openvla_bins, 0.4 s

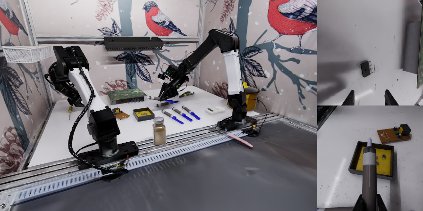R 12 -39 924, -70 68 -20, -53 -31 79, 18. L -432 -13 995, 39 47 79, 69 -71 9, 40. Camera 390, 0 -93 -37

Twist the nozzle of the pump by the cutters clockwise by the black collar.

128 128 128 128 128 128 0 165 106 95 145 143 136 136
